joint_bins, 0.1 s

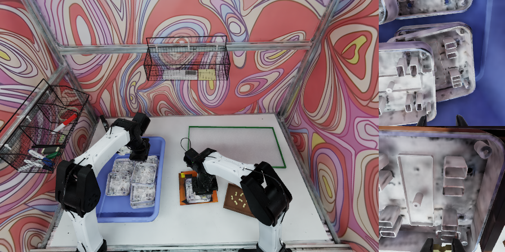R joints 40 108 75 -62 -6 35, 234 -89 48, -13 1 -99, 7 -100 -2, 16. L joints -19 111 98 -68 1 -103, 379 172 128, 12 -5 -99, 99 -9 13, 26. Camera -100 -44 873, 66 1 -75, -1 -100 -3

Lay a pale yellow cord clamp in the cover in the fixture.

128 129 128 128 127 127 29 128 128 128 128 128 128 72
